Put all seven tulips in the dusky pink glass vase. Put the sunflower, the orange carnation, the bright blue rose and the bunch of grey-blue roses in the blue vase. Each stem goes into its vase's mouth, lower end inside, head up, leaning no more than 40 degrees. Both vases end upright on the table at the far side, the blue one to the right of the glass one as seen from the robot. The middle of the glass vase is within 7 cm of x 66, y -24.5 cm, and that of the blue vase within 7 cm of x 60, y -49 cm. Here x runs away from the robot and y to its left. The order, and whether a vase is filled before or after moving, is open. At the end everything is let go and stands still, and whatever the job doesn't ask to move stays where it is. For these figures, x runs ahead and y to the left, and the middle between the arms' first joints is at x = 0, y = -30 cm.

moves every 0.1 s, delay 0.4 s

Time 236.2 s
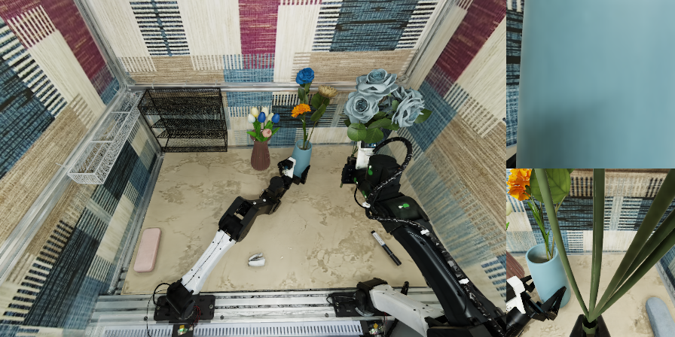C552 R580637364503533594600499497008 L554695409561480576577494436091

R456476539492495499492 L434397458515507495500
R461483538494496499492 L424394465515511493500
R464488538496496498492 L419394470516513492500
R474500538503498499492 L422399469515516493500
R480506539509498499492 L429407464514519494500
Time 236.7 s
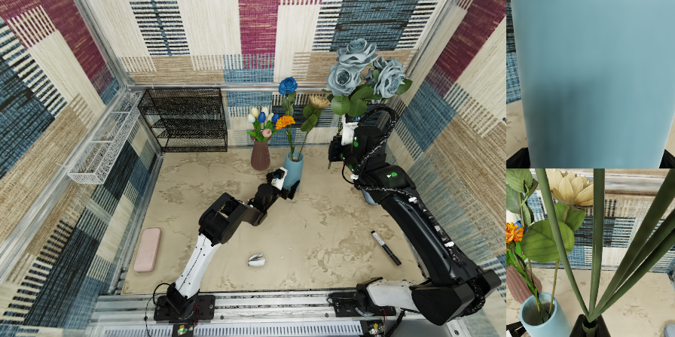C552 R564622380495534594600500506008 L536696387567505574574495433091

R488508533512499500492 L445416466515519495500
R491502531515499501492 L457424469516517496500
R493498521512499501492 L479434480518514497500
R496496513509500501492 L493440488520510497500
R498496507506500500492 L501441496523506496500
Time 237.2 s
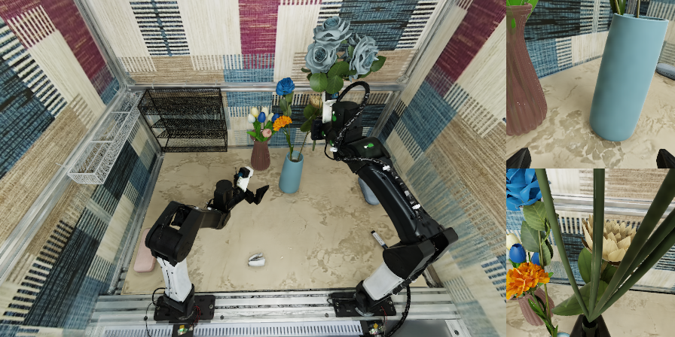C552 R555619394491531595600499509008 L505684377574514566567488427091

R499500504504500500492 L500439501525503496500
R499505503 L499436504527501495500
R499507503 L498436505527501495500
R500505501 L497438506526500495500
L497443506524499496500
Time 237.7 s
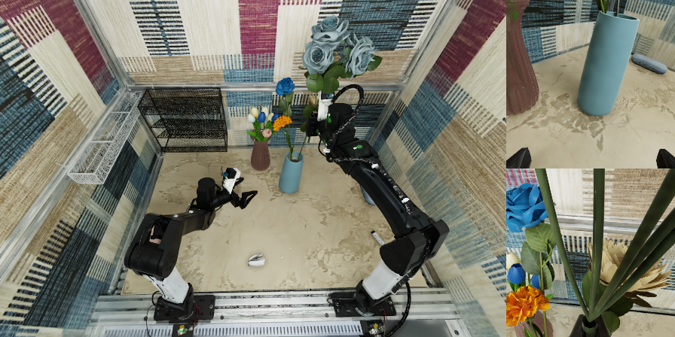C552 R553618400491520598600500510008 L497682369582519554557481420091

L498454507521499496500
L499467505516499497500
L499480504511499497500
L499487503508499498500
L500490502506499499500
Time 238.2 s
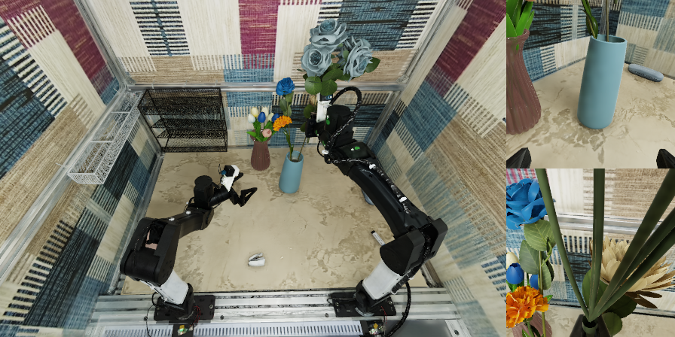C552 R553620401491520598600499510008 L497673369583511555556489418091

L500495502503500499500
L500499502
hold
L500503501
L500505501
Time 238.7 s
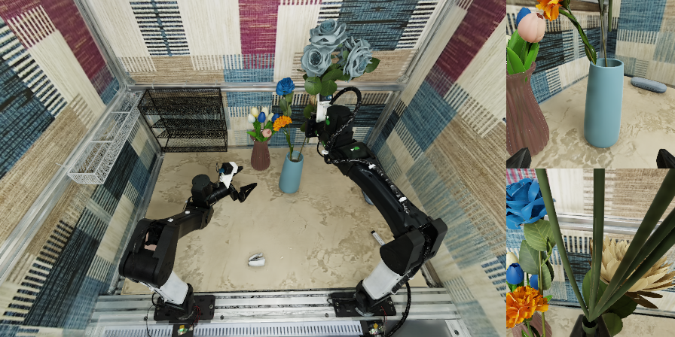C552 R553620401490520598600499510008 L497666370583502556556498417091

L500505501
L500505501
L500504500
L500503500
L500502500
L500502500
